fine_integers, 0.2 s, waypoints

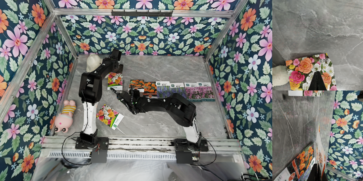R 335 45 97, 88 -6 -48, 48 1 88, 3. L 530 189 75, 48 1 -88, -12 -99 -8, 0. Camera -150 37 948, 50 0 -87, 2 -100 0
33499,4504,9732,15740,15258,8691,326,52979,18873,7454,-29916,2042,-7691,0

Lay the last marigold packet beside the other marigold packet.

33314,5217,7515,15680,15571,9007,1586,53829,21066,4184,-28379,2718,-6644,0
